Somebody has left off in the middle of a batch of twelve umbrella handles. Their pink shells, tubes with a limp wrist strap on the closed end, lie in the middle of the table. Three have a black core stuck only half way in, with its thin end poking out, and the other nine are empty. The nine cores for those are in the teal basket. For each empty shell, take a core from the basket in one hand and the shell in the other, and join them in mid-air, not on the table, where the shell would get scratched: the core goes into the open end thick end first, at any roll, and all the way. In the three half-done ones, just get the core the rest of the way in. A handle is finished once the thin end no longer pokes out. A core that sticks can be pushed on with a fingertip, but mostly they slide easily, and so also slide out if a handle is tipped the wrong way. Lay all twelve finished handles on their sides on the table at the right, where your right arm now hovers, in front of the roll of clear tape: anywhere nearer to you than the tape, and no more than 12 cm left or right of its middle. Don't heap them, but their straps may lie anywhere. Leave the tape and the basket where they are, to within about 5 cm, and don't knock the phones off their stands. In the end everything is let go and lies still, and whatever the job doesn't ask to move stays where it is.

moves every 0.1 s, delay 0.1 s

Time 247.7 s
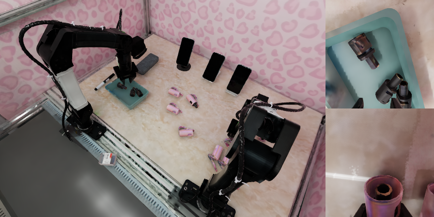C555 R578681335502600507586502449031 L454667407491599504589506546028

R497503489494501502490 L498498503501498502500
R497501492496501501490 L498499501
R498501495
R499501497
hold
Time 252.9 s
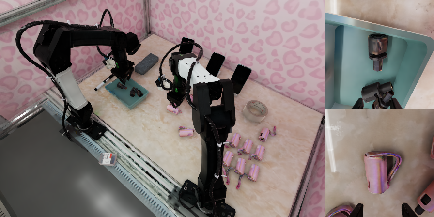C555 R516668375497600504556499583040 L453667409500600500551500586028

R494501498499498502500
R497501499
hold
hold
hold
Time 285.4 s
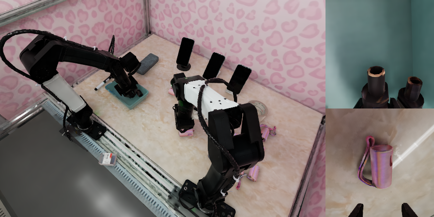C555 R520667343501600499507499400040 L460681398520597513579476557025

L500496501500500500514
L500494501500500500509
L500483501501503500508
L500472502501506501500
L500471503503514502500
L499476503504521503500
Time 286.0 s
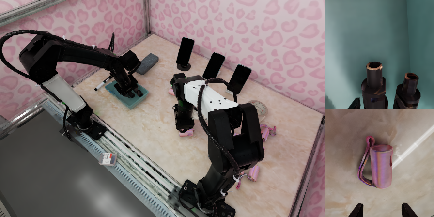C555 R520667343501600499507499400040 L461678398519597512581477555035

L495486500504526506500
L494490500504528507500
L496490502504529506500
L497490503505529506500
L497491504504529506500
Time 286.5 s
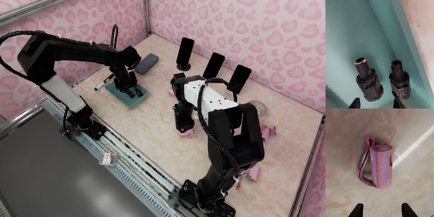C555 R520667343501600499507499400040 L460673399518598512594480528035

L497492503504530506500
L497492504504530506500
L497493504504530506500
L497493504503530506500
L498493504503530505500
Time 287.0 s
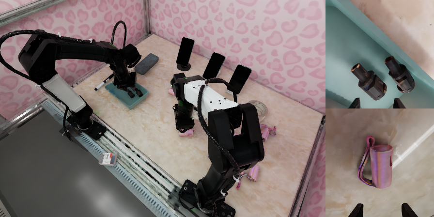C555 R520667343501600499507499400040 L459672400515598510599486491035

L498493504503530505500
L498493503503531505500
L498493504503531505500
L498493504503531505500
L498493504503530504500
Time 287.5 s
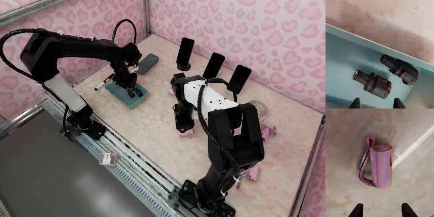C555 R520667343501600499507499400040 L458671400512599509592492461035

L498493504502530504500
L498493504502530504500
L499493505502531504500
L499493504502531504500
L499494504502531504500
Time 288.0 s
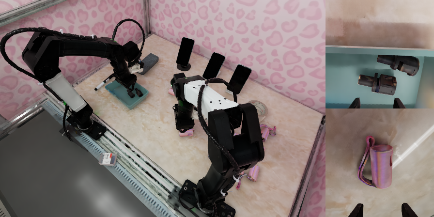C555 R520667343501600499507499400040 L458670402510599507573498432035

L499494504501531504500
L499494504501531503500
L499493504501530503500
L499493503501531503500
L500493503501531503500
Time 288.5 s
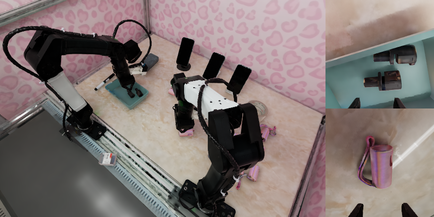C555 R520667343501600499507499400040 L457670403506600506543503410035

L500494504500531503500
L499494504500530503500
L499494503500530502500
L499494503499531502500
L499494503499531502500
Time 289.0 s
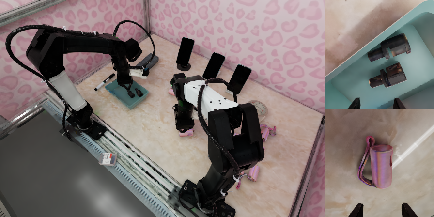C555 R520667343501600499507499400040 L456669404504600505512504401035

L499494503499531502500
L499494502499531502500
L499494502499531502500
L499494502498531502500
L499494502498531502500
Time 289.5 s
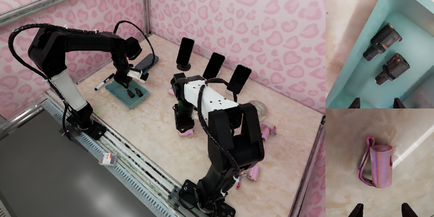C555 R520667343501600499507499400040 L455669406502600505477505403035

L499494502498531501500
L499494502497531501500
L498494502497531501500
L499494502497531501500
L498494501497531501500
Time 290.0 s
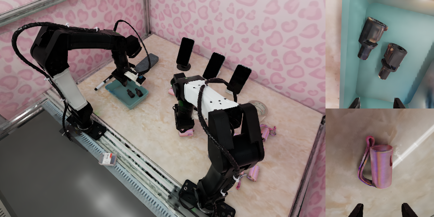C555 R520667343501600499507499400040 L455668408500600503442503418035

L498494501496531501500
L497494502496531501500
L498495500496523501500
L499495498497515500500
L500496496497508500500
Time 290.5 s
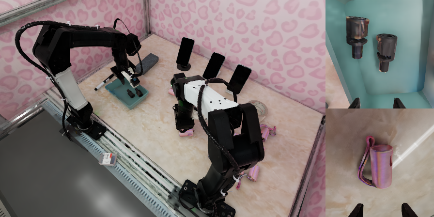C555 R520667343501600499507499400040 L454667409499600502422500438035

L500496496497505499500
L500496497497503499500
L500496497497502499500
L501496497
L501498497
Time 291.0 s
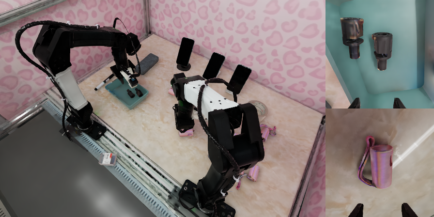C555 R520667343501600499507499400040 L453667409498600502419499442035

L501499496
L501500497
hold
hold
hold
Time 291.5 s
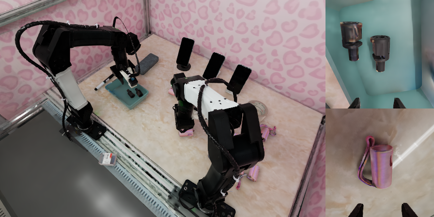C555 R520667343501600499507499400040 L454666408499600499418499442035

hold
hold
R507509500 L501511497501499500491
R513517501501499500500 L502520493501499500491
R513517500 L501520492501499500495
R511520500 L501522494
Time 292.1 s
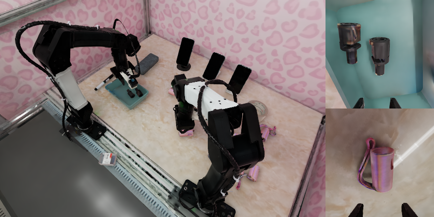C555 R521670343501600499507499400040 L453669407499600499419498442026

R506520503 L504520499
R505521502 L504521500
R504520501 L503520499
R503517502 L503518499
R503514501 L502515499
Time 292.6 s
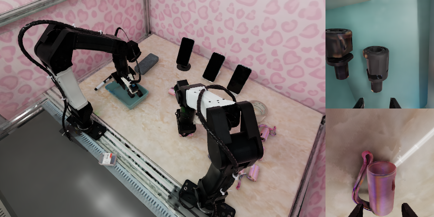C555 R523677343501600500508499400040 L453676407499600499419499441026

R503512501 L502513499
R504512500 L502513498
R504512499 L501513498
R504513498 L500514497
R504511498 L500512497
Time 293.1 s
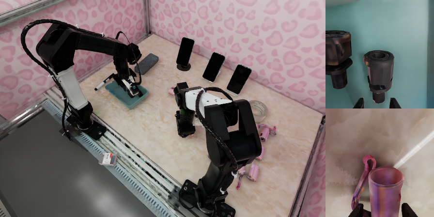C555 R523680343501600500508500400040 L454679407500600500419500441026

R504508499 L500509497
R504505499 L500506497
R504504498 L500505497
R504504497 L500505497
R504504497 L499505496
